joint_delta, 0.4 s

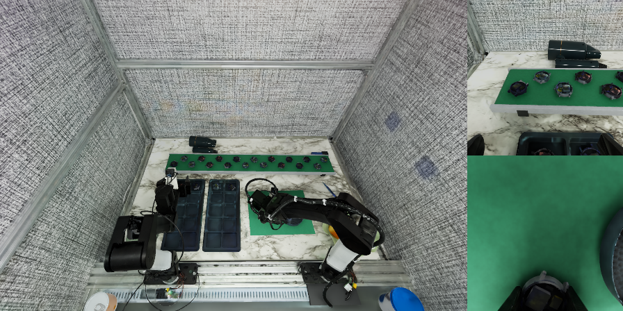R joints 51 98 53 -38 18 65, 230 -104 18, 32 -10 -94, -26 -97 2, 36. L joints 4 82 15 52 0 2, 368 326 120, 97 5 -25, 4 -100 -3, 93. Camera -131 69 885, 64 -1 -77, -1 -100 1

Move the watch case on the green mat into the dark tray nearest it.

R502455589371497492489
